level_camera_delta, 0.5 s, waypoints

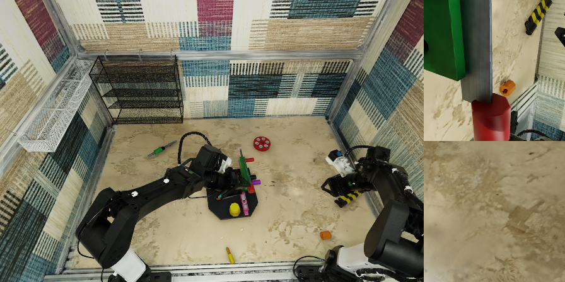R 434 763 444, -24 88 42, 92 7 39, 70. L 97 708 400, 84 54 7, 54 -84 6, 44. Camera 872, -1 76 65, 100 1 0

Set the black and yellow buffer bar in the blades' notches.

R575492459500556481501 L500500500500500500501
